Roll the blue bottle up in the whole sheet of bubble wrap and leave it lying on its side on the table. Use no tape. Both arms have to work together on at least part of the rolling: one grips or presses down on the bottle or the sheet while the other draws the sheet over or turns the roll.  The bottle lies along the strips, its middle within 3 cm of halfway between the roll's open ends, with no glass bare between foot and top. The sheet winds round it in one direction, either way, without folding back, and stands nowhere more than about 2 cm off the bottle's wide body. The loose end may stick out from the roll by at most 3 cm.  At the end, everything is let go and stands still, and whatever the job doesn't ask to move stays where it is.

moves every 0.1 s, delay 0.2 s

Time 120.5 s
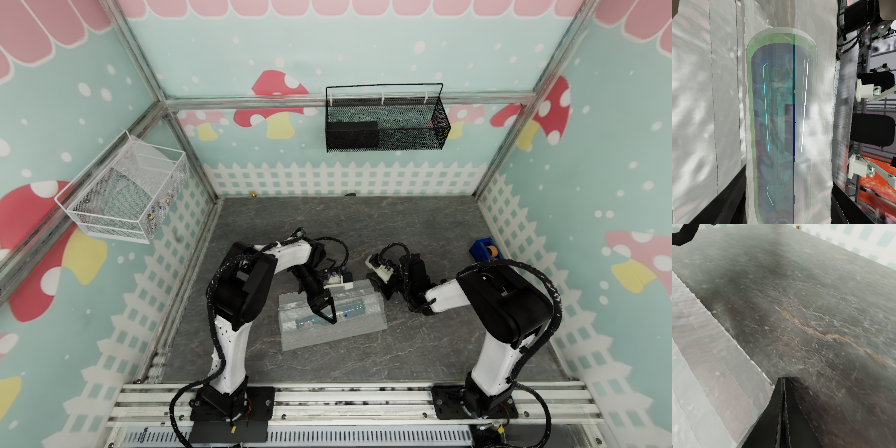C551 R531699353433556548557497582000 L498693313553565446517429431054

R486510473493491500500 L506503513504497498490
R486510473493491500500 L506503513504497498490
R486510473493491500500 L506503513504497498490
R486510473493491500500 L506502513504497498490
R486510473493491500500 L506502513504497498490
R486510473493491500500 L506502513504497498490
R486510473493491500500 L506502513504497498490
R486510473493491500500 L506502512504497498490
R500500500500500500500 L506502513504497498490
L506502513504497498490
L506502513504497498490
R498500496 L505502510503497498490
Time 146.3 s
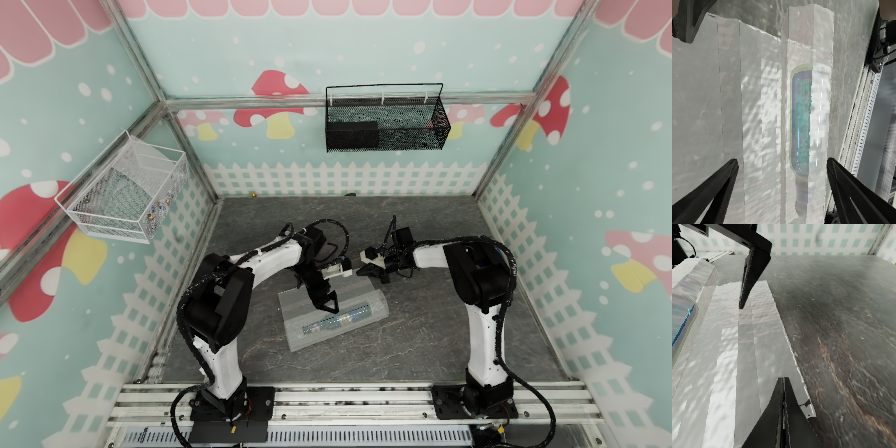C551 R521699356411544492492502600000 L497688325550583475531456416091

R507511502499503494500 L501480499501500497500
R507511502499503494500 L501480498500499496500
R507511502499503494500 L502481497500500496500
R507511502499503494500 L502485497500500497500
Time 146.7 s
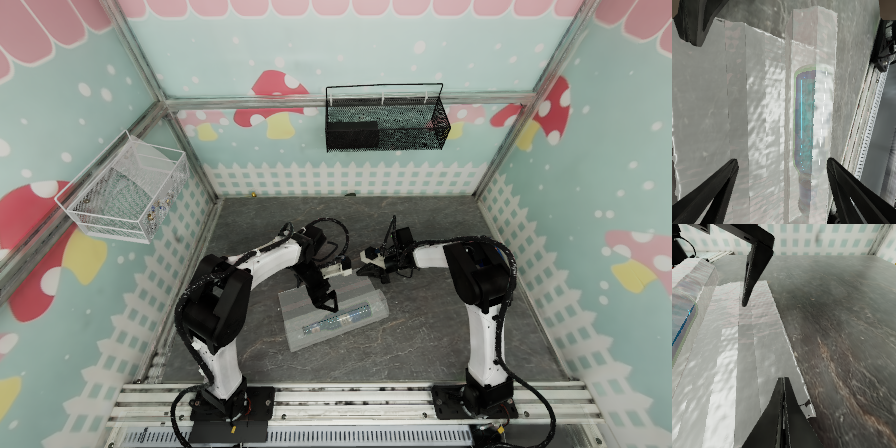C551 R521699356411544492492502600000 L497687325549584477532458415091

R507512501499503494500 L502491498
R507512501499503494500 L501497498
R507511502499503494500 L500500498
R507511502499503494500
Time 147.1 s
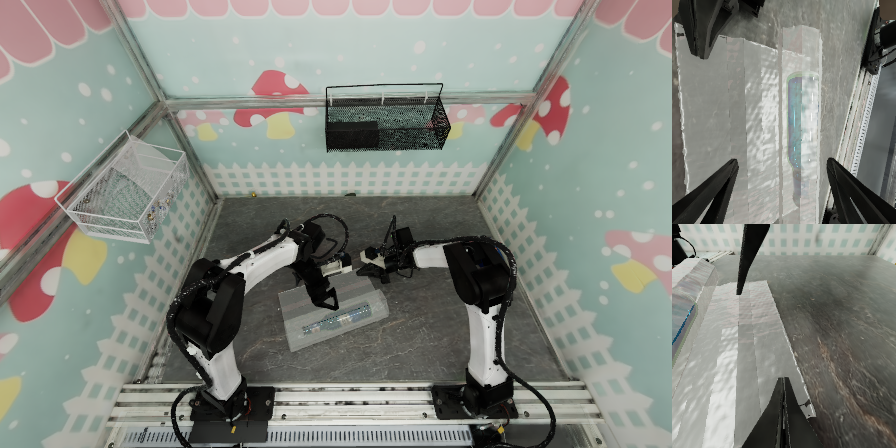C551 R521699356411544492492502600000 L497683325551583479531459414091

R507511502499503494500
R507512501499503494500
R507511502499503494500
R507512501499503494500 L502504493500499500493
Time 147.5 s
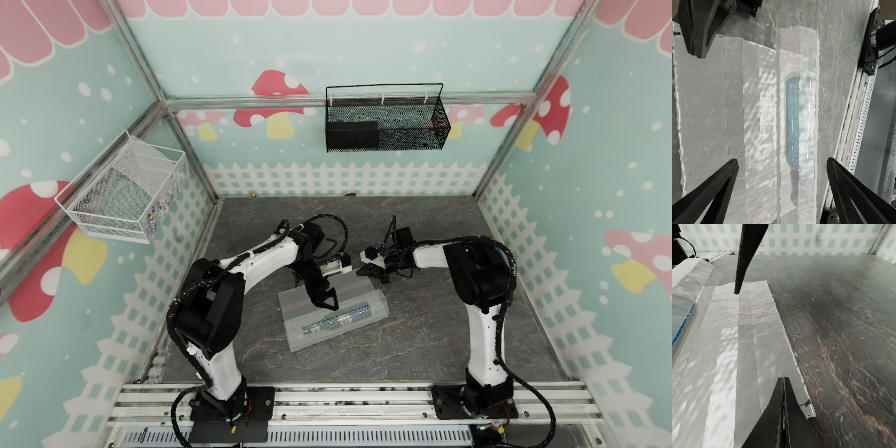C551 R521699356411544492492502600000 L497683325552583478531458415091

R507511501499503494500 L504507487500499500493
R507511501499503494500 L506509481500498500490
R507511502499503494500 L508510480500498500494
R507512502499503494500 L509509482500498500491
R507512501499503494500 L509510485501497500494
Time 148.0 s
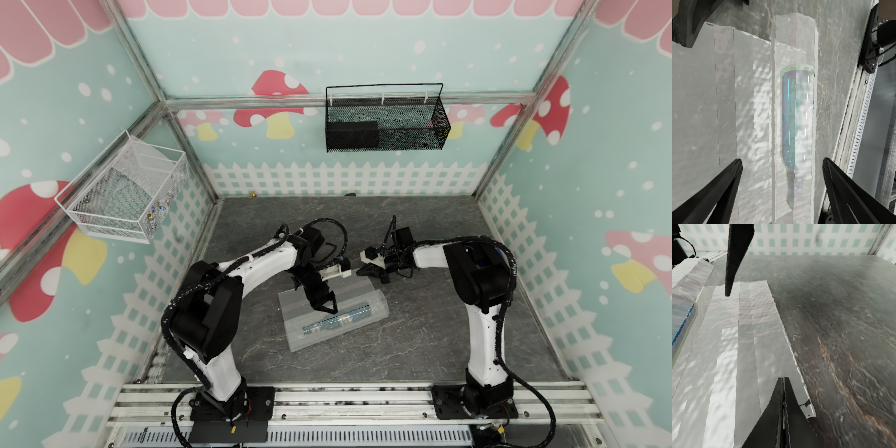C551 R521699356411544492492502600000 L497684321552583477531457415081

R507511502499503494500 L507511488501497500494
R507511502499503494500 L507511488
R507511502499503494500 L507511491
R507511501499503494500 L506511492
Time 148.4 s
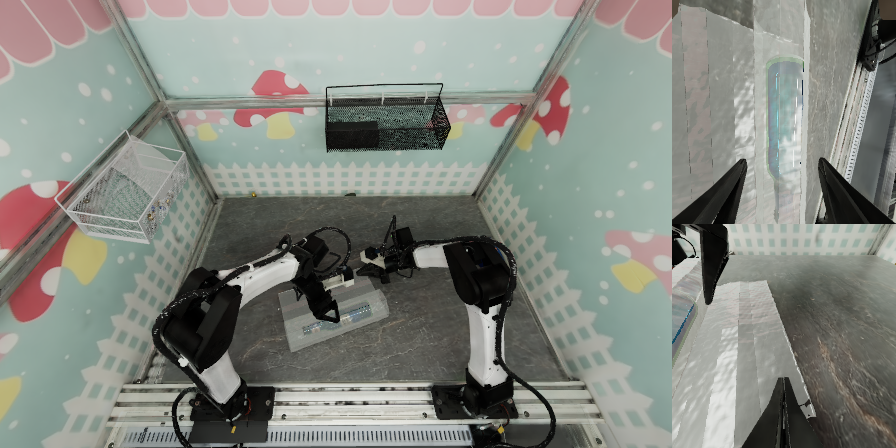C551 R521699356411544492492502600000 L499687316552582477532457416072

R507511502499503494500 L505511492503498501500
R507512501499503494500 L505511492505499502500
R507512501499503494500 L504511493510499504500
R507511501499503494500 L503512495513499505500
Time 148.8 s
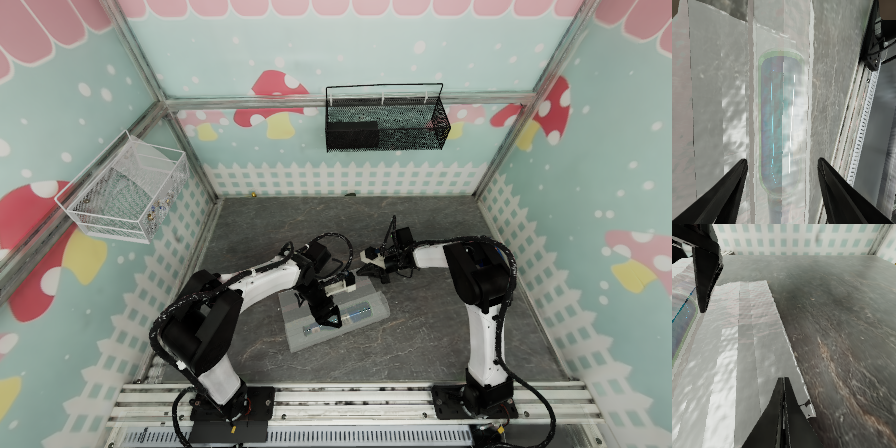C551 R521699356411544492492502600000 L501690313552582478532457415071

R507511501499503494500 L501512498517498507495
R507511501499503494500 L500511500518497507495
R507512502499503494500 L500512502520497509500
R507511502499503494500 L499511505522496509500
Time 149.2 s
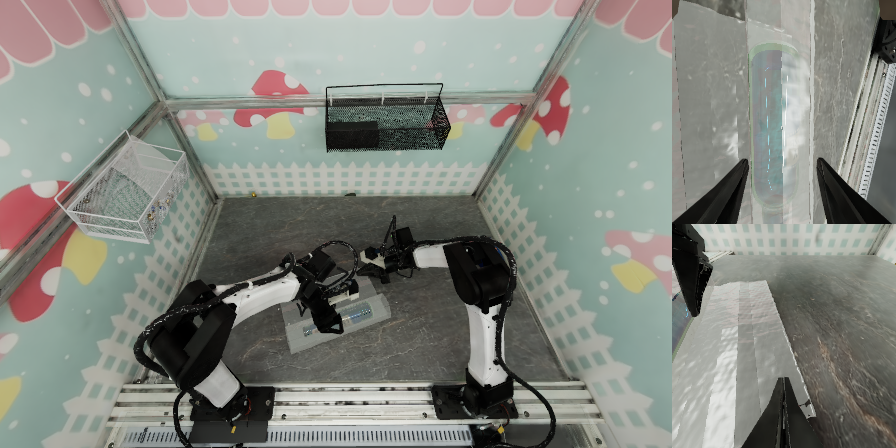C551 R521699356411544492492502600000 L502692310549586487531469410068

R507511502499503494500 L498511507525496510500
R507512502499503494500 L497510509527496510500
R507512501499503494500 L497508510527495510500
R507511502499503494500 L497507512526495509500
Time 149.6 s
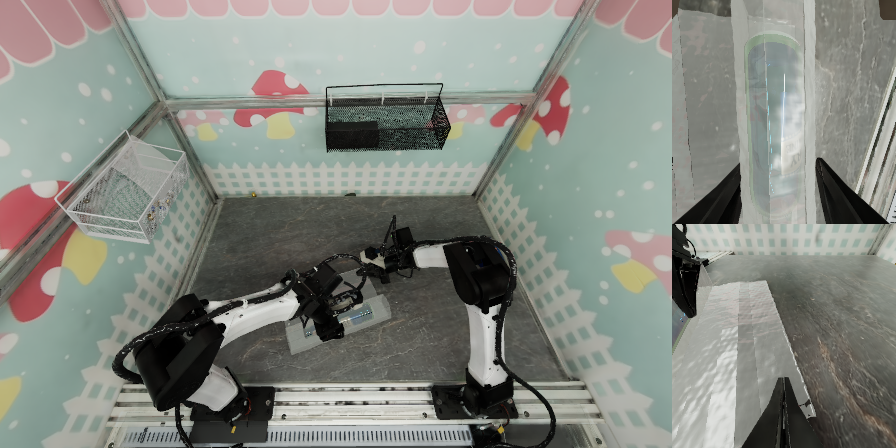C551 R521699356411544492492502600000 L502694309542591504531490406067

R507512502499503494500 L496505513524494508490
R507512502499503494500 L496503513523494506490
R507511502499503494500 L497501512521494505487
R507511502499503494500 L497501511519495505492
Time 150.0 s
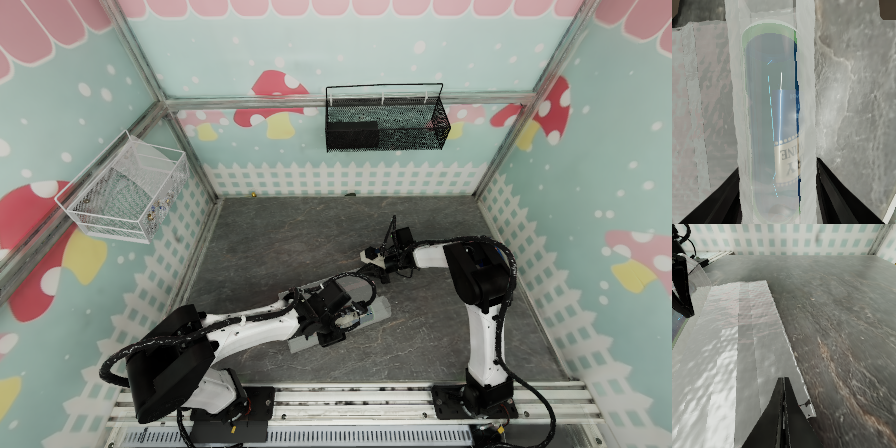C551 R521699356411544492492502600000 L502696309534591524530513406060

R507511502499503494500 L496501512518495505486
R507512502499503494500 L496501513518495504487
R507511502499503494500 L496502514515495503488
R507511501499503494500 L496502514512495502490
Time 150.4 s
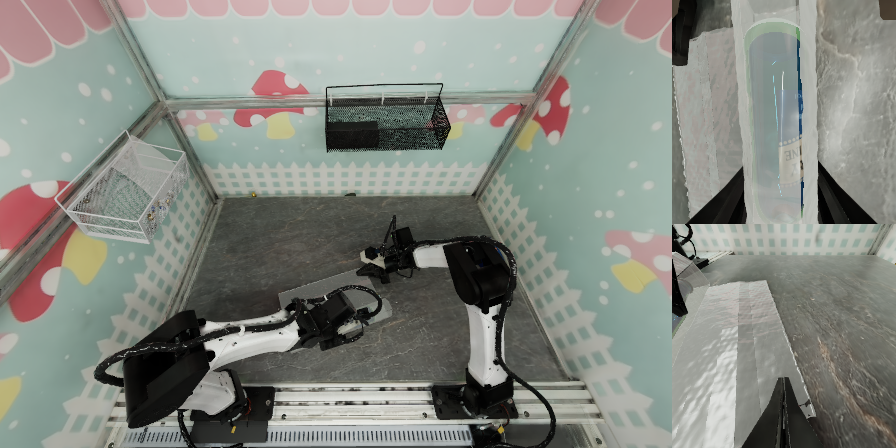C551 R521699356411544492492502600000 L502696309531589535529526408056

R507511502499503494500 L496503514510495502490
R507512502499503494500 L497503512509496502490
R507511502499503494500 L497503512509496501490
R507511502499503494500 L496503512508496501490
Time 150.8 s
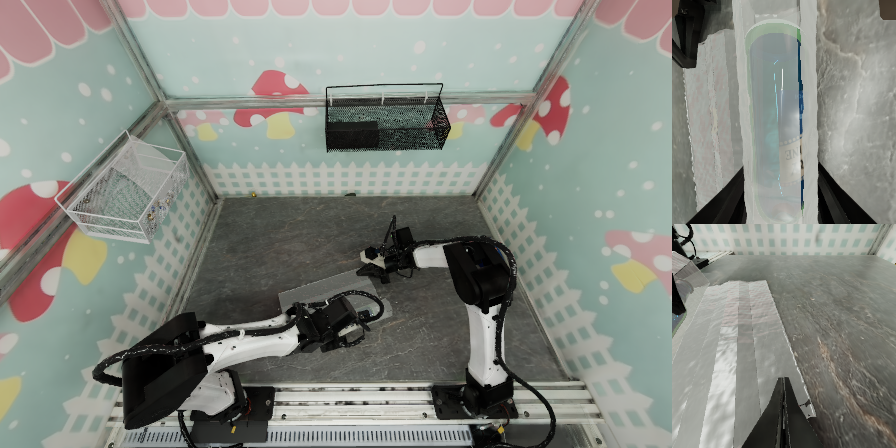C551 R521699356411544492492502600000 L502695309530587539529530409055

R507511502499503494500 L496503511507496501490
R507512502499503494500 L497503509506497501490
R507511502499503494500 L498503507505497501490
R507511502499503494500 L498503507505497502490
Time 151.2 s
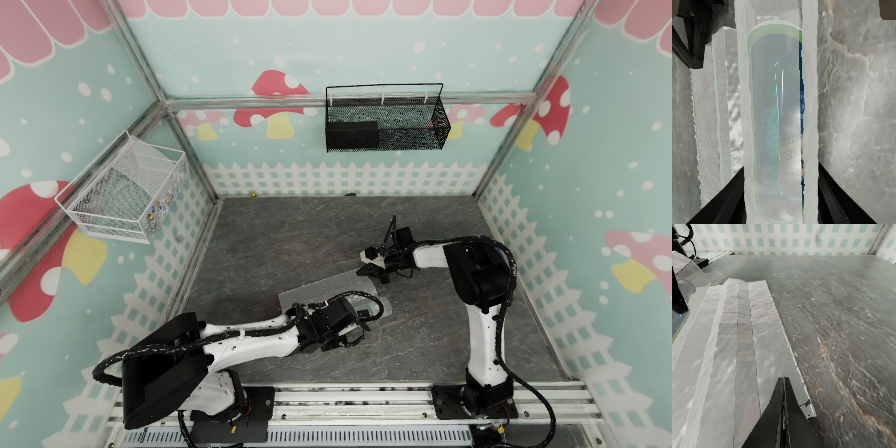C551 R521699356411544492492502600000 L502695310529586542530533411055

R507511502499503494500 L497503506504497502490
R507512502499503494500 L497504506503498501490
R507511502499503494500 L497504505502498501490
R507511502499503494500 L499504502
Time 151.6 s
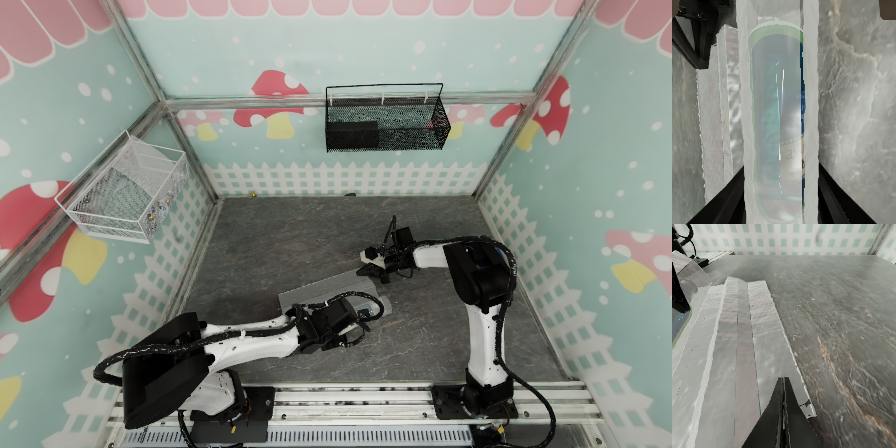C551 R521699356411544492492502600000 L501695311529585544531536412055

R507511502499503494500 L499504500
R507512502499503494500 L499504499
R507512501499503494500 L499504498
R507511502499503494500 L499504498
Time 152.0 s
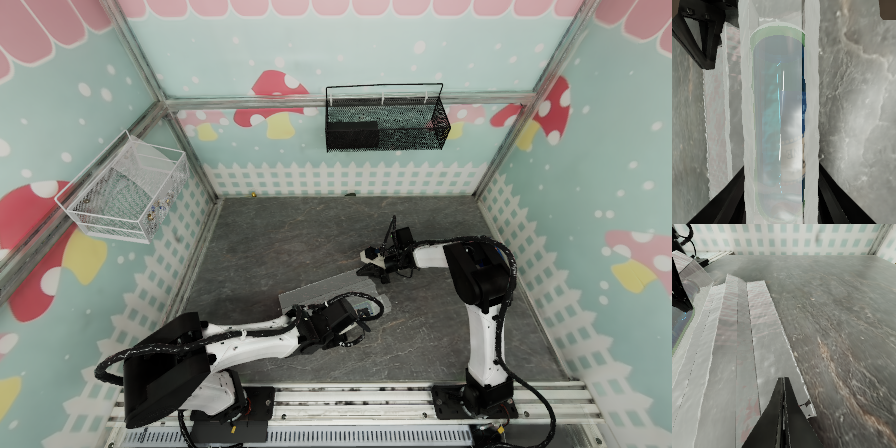C551 R521699356411544492492502600000 L501695312528584547532538413055

R507512502499503494500 L499504498
R507511502499503494500 L499504498
R507511502499503494500 L499504497
R507512502499503494500 L499504497
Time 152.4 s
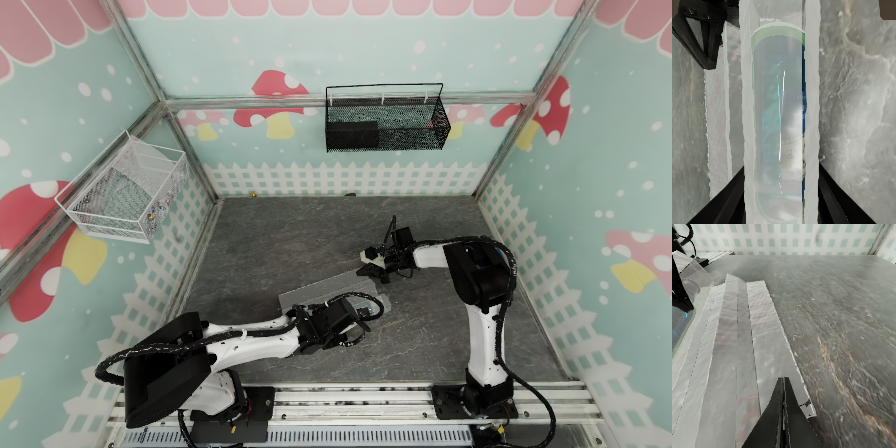C551 R521699356411544492492502600000 L501695313528584547532538413055

R507511502499503494500 L499504497
R507511502499503494500 L498499499493501499490
R507512501499503494500 L497495500488501497490
R507512502499503494500 L497492502482501495490
R507512502499503494500 L497489502479501494490
R507512502499503494500 L498488501477501493490
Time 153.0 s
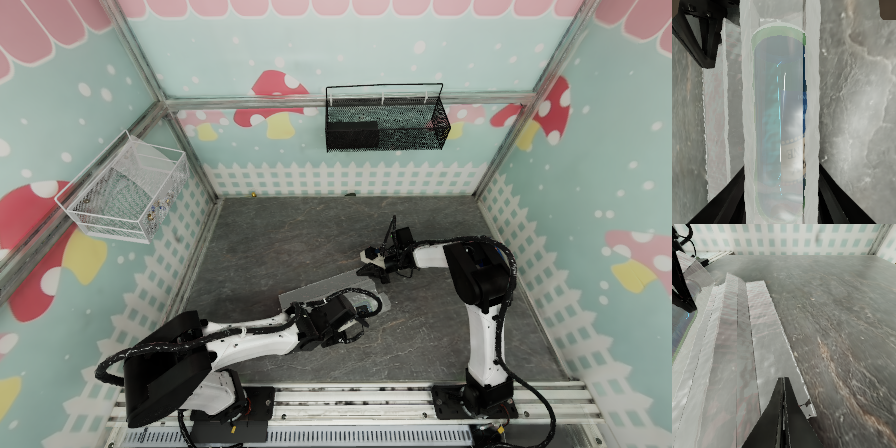C551 R521699356411544492492502600000 L501695314530585544533534412055

R507511502499503494500 L498486500475502492490
R507511502499503494500 L499485499473502491490
R507512502499503494500 L499484499472502490490
R507511502499503494500 L500483498472502489490
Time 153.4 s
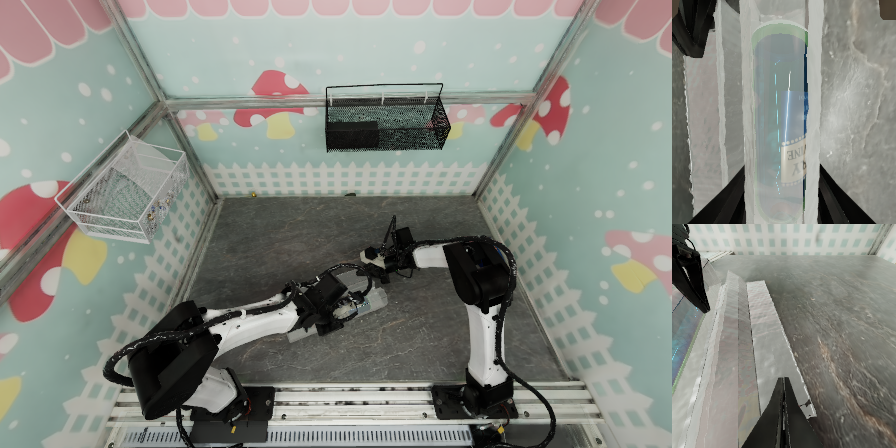C551 R521699356411544492492502600000 L500695317534590525536512407055

R507511502499503494500 L501482496471502488490
R507511502499503494500 L502483494470502487490
R507512502499503494500 L502483492469502486490
R507511502499503494500 L503484493470501486490
